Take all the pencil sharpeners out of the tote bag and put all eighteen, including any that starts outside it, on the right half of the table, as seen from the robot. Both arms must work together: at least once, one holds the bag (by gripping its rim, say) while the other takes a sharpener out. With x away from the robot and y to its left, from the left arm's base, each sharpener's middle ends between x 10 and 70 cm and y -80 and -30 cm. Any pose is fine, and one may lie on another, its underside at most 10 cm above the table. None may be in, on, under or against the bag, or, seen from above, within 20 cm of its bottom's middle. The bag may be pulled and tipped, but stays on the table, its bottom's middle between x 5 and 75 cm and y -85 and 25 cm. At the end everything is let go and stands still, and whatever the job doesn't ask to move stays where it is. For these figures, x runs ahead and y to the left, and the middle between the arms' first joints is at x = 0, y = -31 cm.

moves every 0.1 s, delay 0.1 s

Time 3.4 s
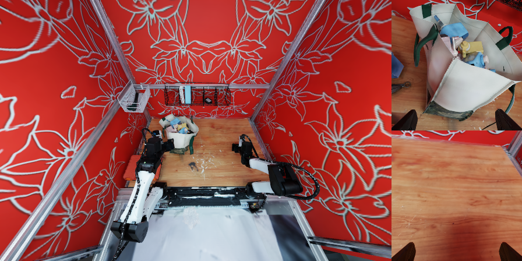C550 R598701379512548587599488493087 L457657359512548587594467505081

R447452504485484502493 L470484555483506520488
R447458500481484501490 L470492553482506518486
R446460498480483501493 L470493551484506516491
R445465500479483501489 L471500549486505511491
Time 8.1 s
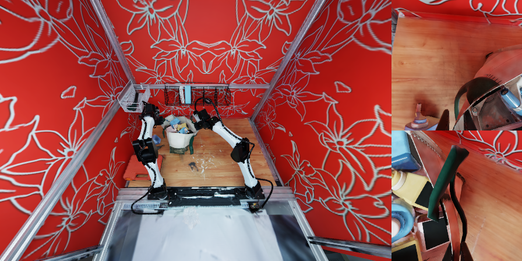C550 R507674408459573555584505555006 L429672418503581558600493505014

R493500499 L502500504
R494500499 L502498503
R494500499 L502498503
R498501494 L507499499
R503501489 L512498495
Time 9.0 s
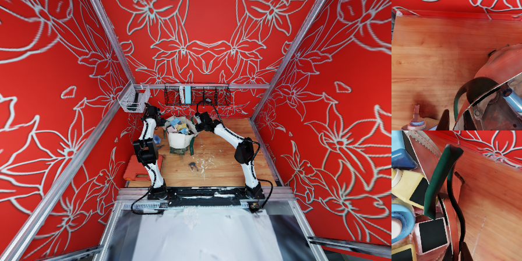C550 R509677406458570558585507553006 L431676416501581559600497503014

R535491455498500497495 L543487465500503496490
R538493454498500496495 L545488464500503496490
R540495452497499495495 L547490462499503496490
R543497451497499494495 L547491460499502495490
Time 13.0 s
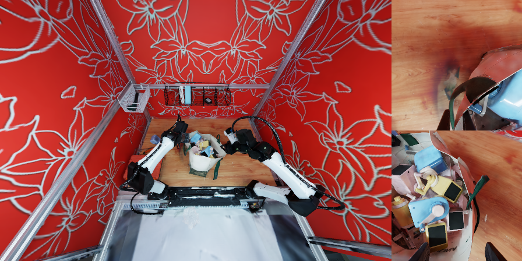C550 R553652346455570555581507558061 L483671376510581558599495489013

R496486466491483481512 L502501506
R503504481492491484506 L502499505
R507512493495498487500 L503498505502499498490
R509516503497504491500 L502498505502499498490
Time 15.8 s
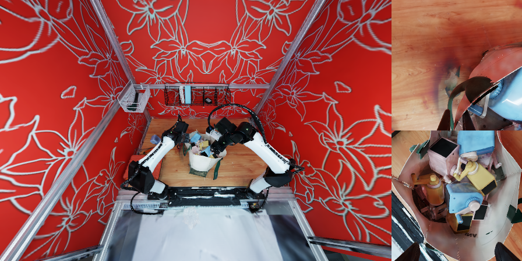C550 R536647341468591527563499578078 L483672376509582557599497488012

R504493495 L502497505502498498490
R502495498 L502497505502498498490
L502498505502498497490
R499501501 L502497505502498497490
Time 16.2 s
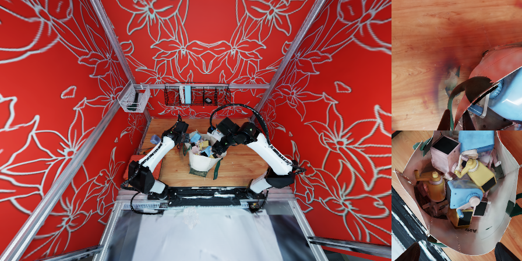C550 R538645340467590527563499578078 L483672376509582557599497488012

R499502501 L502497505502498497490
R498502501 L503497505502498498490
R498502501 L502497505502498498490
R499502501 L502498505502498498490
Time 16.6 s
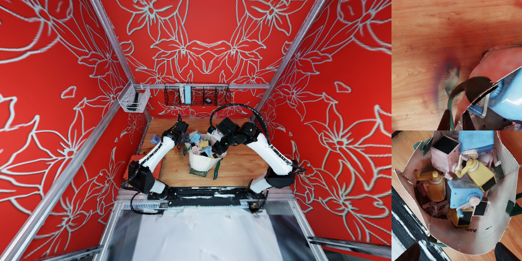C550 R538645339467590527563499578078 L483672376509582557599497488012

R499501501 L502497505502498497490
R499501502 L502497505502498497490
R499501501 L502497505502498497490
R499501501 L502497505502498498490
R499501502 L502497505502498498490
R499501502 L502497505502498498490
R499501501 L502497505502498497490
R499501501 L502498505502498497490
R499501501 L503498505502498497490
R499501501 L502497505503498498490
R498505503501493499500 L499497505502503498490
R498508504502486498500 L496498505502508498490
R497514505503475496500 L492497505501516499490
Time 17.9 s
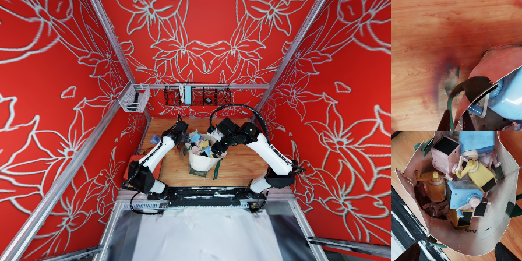C550 R537645340467590528561498579078 L483673376511582556599496487012

R496518505505466495500 L490496504502522500490
R494520505507458496500 L491496502503526502490
R492522504508452497500 L489497499503528506490
R491521504509449500500 L489499497503524509490
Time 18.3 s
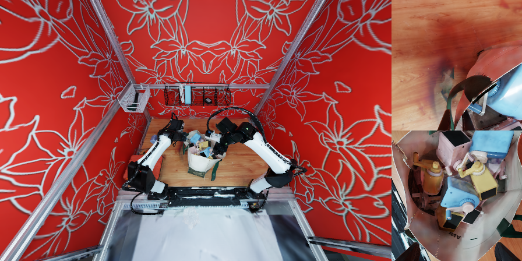C550 R538650343465591522536492593078 L481672378525581553596486476011

R489520504511447502500 L490500495504519511490
R488521503512447504500 L492499494505515512490
R487522502513446506500 L492498494505513512490
R487523502514448508500 L492499494505513512490
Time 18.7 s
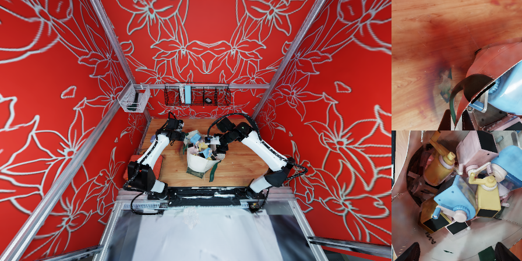C550 R537657347458590512491483598078 L481672378530581551594484469011

R486523501514449509500 L492498494504512512490
R484523500512456510500 L492499494504512512490
R482523499509462511500 L492498494504512512490
R486516497505474509500 L492498494504512511490
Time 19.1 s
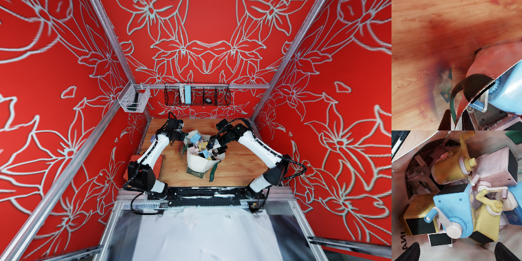C550 R533666350450586502452470582078 L481672378530581551594484469011

R491507496502484507500 L492498494504512511490
R495500495501491505500 L492498494504512511490
R497499493499494504500 L492498494504512511490
R499500492497496503500 L492498494504511511490
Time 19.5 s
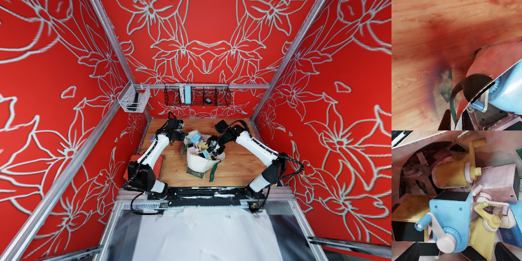C550 R530668352445584499442463572078 L481672378531581550594484468011

R500501492496497502500 L492498494504511511490
R501501493497498501500 L492498494504511511490
R502501495 L492498494504511511490
R502501495 L492498494504511511490
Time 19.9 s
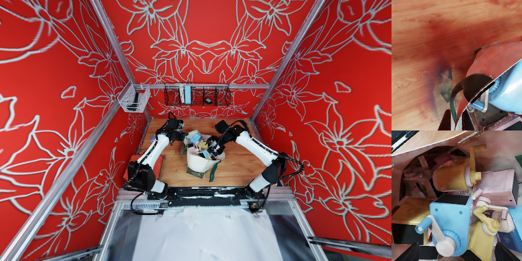C550 R530669351444582497441462571078 L481672378531581550593485468011

R502500497 L492498494504511511490
R502499498 L492498494504511511490
R502499499 L492498494504511511490
L492498494504511511490
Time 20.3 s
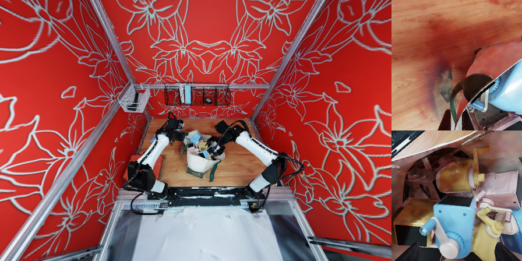C550 R530669350444583495440464571078 L481672378531581550593485468011

L492498494504511511490
L492498494504511511490
L492498494504511511490
L492498494504511511490
L492498494504511511490
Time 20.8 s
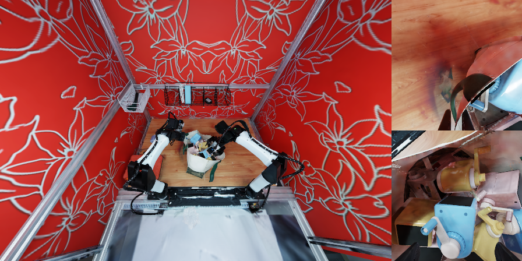C550 R530669350444583495440464572078 L480672378531581550593485467011

R489504494501507500506 L492498494504510510491
R478511488502513499506 L492498494504510510491
R474518491502512499500 L492498494504510510491
R473519501503510500500 L492498494504510510491
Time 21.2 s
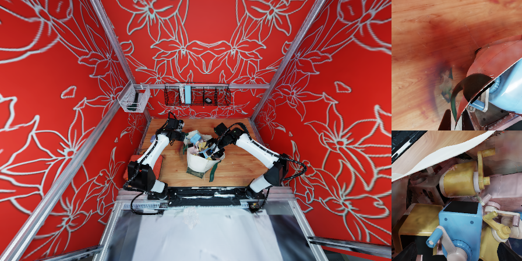C550 R528672345445583496442465574083 L480672378531581550593485467011

R478519513503508501500 L492498494504510510491
R480521515503507500500 L492498494504510510491
R484517512503505500500 L492498494504510510491
R486514509502503500500 L492498494504510510491
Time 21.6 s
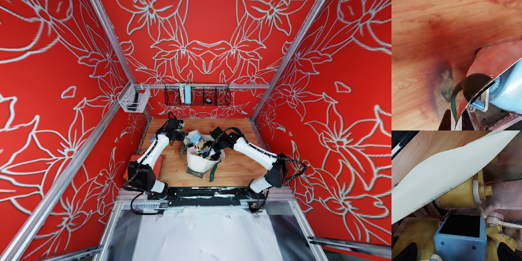C550 R524676345445583501447464577083 L480672378531581550593486467011

R489509507 L492498494504510510491
R491507507 L492498494504510510491
R493508505 L492498494504510510491
R494509504 L492498494504510510491
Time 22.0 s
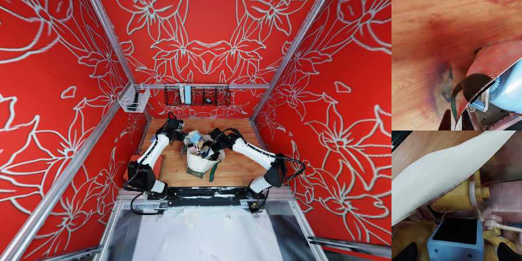C550 R522677346444583502448462577083 L480672378531581550593486467011

R495508503 L492498494504510510491
R497506503 L492498494504510510491
R500504503 L492498494504510510491
R501503502 L492498494504509510491
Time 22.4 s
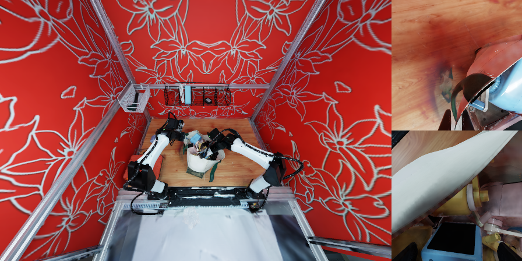C550 R520678347444582503449462577083 L480672378531581550593486466011

R502503502 L492498494504509510491
R502503502 L492498494504509510491
R502502502 L492498494504509510491
R501502501 L492498494504509510491
R501502501 L492498494504509510491
R501502500 L492498494504509510491
R501502501 L492498494504509510491
L492498494504509510491
L492498494504509510491
R501501500500500499460 L492498494504509510491
R501501500500500499460 L492498494504509510491
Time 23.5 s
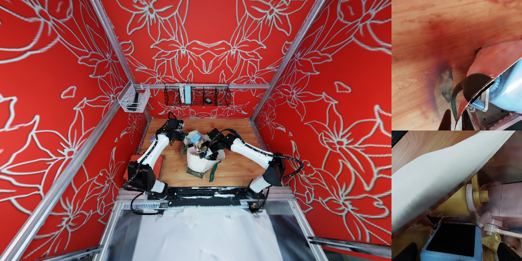C550 R520679347444583503449463577073 L480672378531581550593486466011

R500499499500500500460 L492498494504509510491
R501498499500500500460 L492498494504509510491
R501498499500500500460 L492498494504509510491
R501498499500500500460 L492498494504509510491
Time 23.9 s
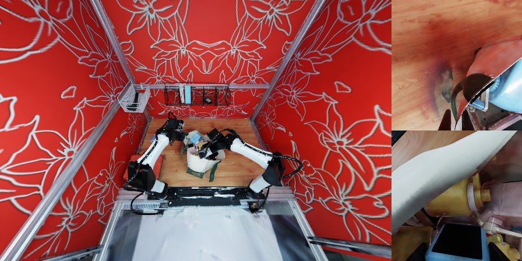C550 R520679347444583502448463577062 L480672378531581550593486466011

R502486502505499501490 L492498494504509510491
R503473504509499501490 L492498494504509510491
R505456507516499502490 L493499495503507508491
R506438510521499503490 L494499496502504505491
R512420507518509506490 L496499497501501503491
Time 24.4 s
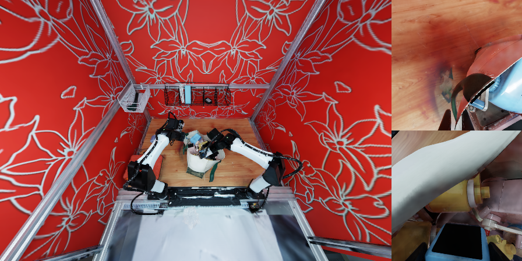C550 R521677348448585507447461575062 L480672378531581550593486466011

R517406502514518510490 L497500499500498500491
R525414492502530512490 L497500499
R531430483490539513490 L497500499
R536450478480545514490 L496500499
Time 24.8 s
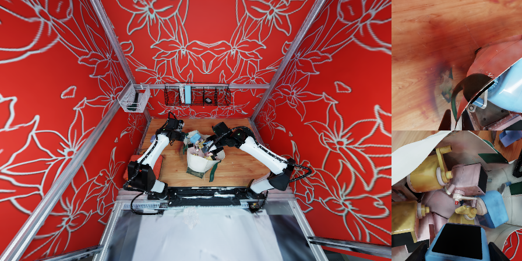C550 R527656350448581527462450578062 L480672378531581550593486467011

R536463476476548514490 L496500499
R536468475475549515490 L497500499
R535467475476550517490 L497500499
R535467475478550518490 L497500499
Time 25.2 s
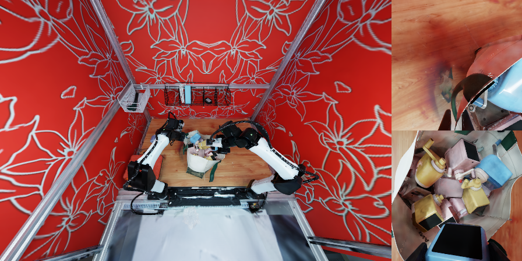C550 R539649344457585531506468595062 L480672378531581550593485467011

R535468474479550519490 L497500499
R531472477482545518490 L497500499
R527475479485540517490 L497499499
R517479486491528513490 L497499499
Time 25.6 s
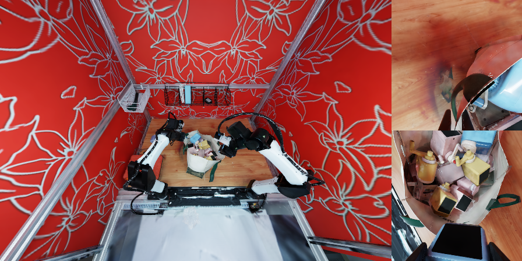C550 R548645337463587533546487588062 L480673378531581550593485467011

R509481491496517511490 L498498499
R503482495500509509490 L498498499
R500482496501505509490 L498498499
R499481496502503509490 L498499500
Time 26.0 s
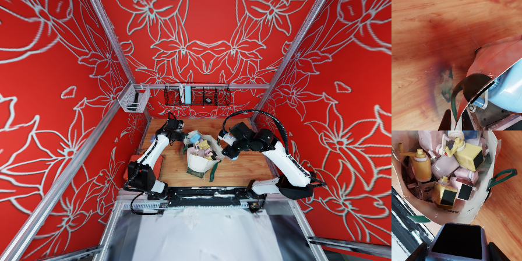C550 R552645334467589532565496576062 L480673378531581550593485467011

R498481496503502509490 L498499500
R498483496503501508490
R498488497502500506490
R496493499501499504490
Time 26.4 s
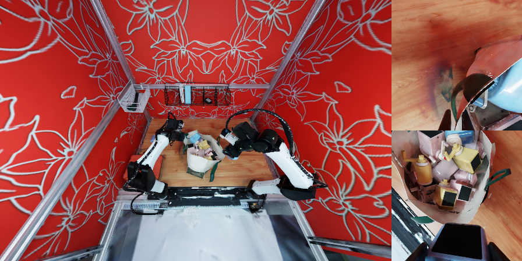C550 R553641333464587535568498573062 L480672378531581550593485468011

R495498501
R496501501
R496501502
R497501502
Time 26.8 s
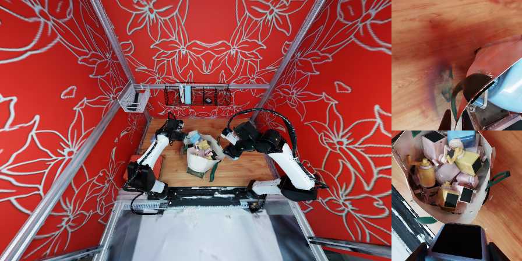C550 R552640333462585535567499574062 L480672378531581550593485468011

R498501502
R499502502
R499502501
R500502501
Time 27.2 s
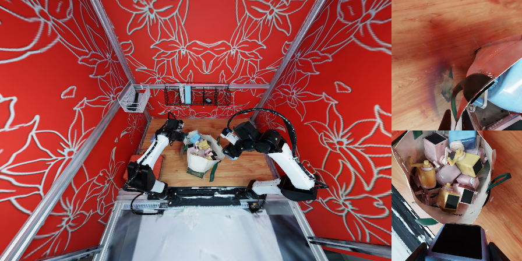C550 R552640333461585535567500574062 L480672378531581550593485468011

hold
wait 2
R509501510500505499490
R518501521500510499490
R532501538500519499490
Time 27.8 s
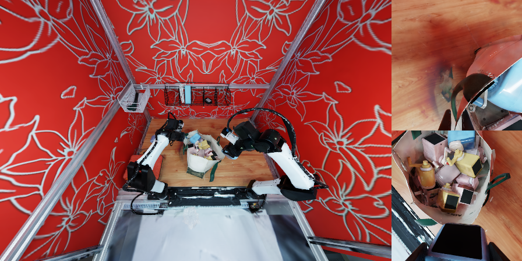C550 R553640334462585536569500572062 L480672378531581550593485468011

R540501548499524499490
R545503555500526499490
R546504558502525500490
R546509558504522500490
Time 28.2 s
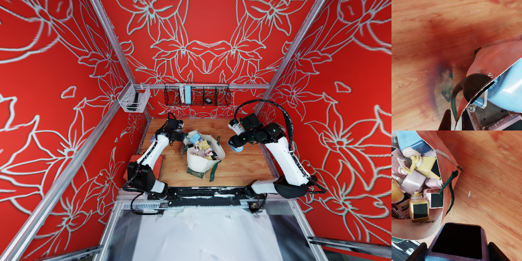C550 R566642350475587543586500550062 L480672378531581550593485468011

R546513559505519501490
R544521559506516501490
R543527560507514501490
R542529561508512501490
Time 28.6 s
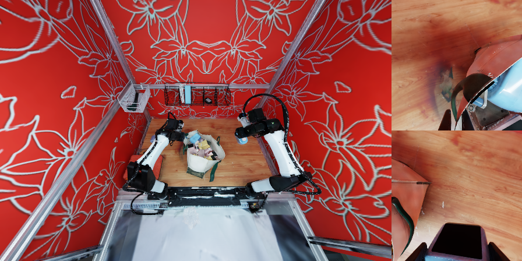C550 R582648367487585550596499527062 L480672378531581550593485467011

R541527563510512501490
R542525565511512501490
R542524566512512501490
R544524566512512500490
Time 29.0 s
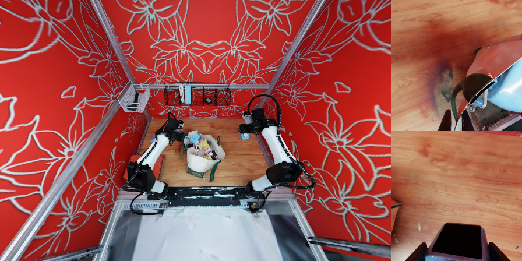C550 R596659385495583556599498512062 L480672378531581550593485467011

R545524565512513500490
R545525564512514500490
R546525564512514500490
R546523564511515500490
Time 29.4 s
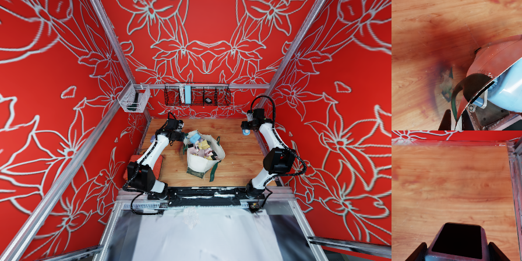C550 R610671404502579562600498499062 L480672378531581550593485467011

R545518566512515500490
R538509564512513500490
R532504559512510499490
R523503555510507499490
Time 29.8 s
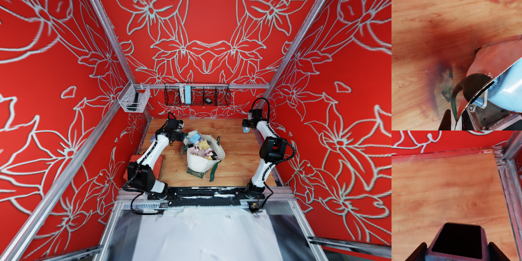C550 R621684422508576564599499488062 L480672378530581550593485467011

R518506553507506499490
R514510548505504500490
R512514542503504500490
R508516527501503500490
